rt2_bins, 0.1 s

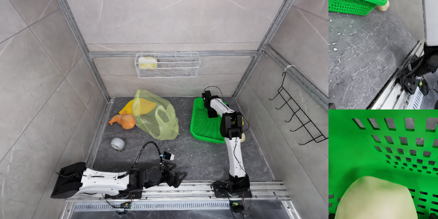R 550 -339 36, 27 -55 -79, -93 6 -35, 84. L 77 -1 144, 35 -87 -33, -63 -48 61, 93. Camera -123 76 883, 64 0 -77, -1 -100 0

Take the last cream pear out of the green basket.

0 128 128 128 128 128 128 50 128 128 128 128 128 128 0
